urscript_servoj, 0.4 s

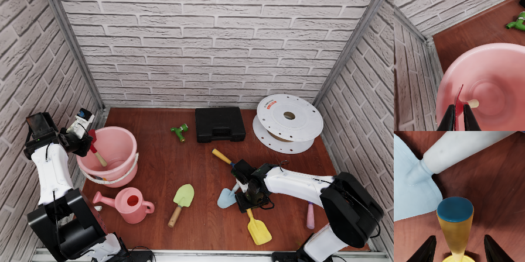R joints 40 92 49 -47 0 21, 195 -146 28, 0 -1 -100, 32 -95 1, 56. L joints 35 84 74 -43 30 50, 360 454 234, 71 -10 -69, -34 -92 -21, 11. Camera -124 69 885, 63 -1 -78, 0 -100 2
servoj([0.6997, 1.6075, 0.8598, -0.8140, 0.0028, 0.3579]) # right
rq_move(96) # right
servoj([0.6191, 1.4687, 1.2952, -0.7461, 0.5241, 0.8734]) # left
rq_move(225) # left

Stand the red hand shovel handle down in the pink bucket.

servoj([0.7004, 1.6376, 0.8569, -0.7817, -0.0005, 0.3591]) # right
rq_move(95) # right
servoj([0.6022, 1.5090, 1.1337, -0.5195, 0.5159, 0.8810]) # left
rq_move(255) # left
